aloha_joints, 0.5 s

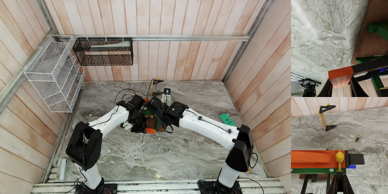R joints 53 102 93 -54 42 52, 341 -40 215, 72 -12 -68, -17 -99 0, 10. L joints -31 101 75 -51 22 -112, 285 62 93, -2 -43 -90, 98 -18 7, 29. Camera -123 71 887, 63 -2 -78, -2 -100 0
[-0.540, 1.760, 1.306, -0.892, 0.389, -1.955, 0.31, 0.931, 1.776, 1.630, -0.944, 0.730, 0.906, 0.11]

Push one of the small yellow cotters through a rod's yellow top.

[-0.540, 1.760, 1.306, -0.892, 0.389, -1.955, 0.24, 0.928, 1.781, 1.632, -0.933, 0.740, 0.908, 0.00]
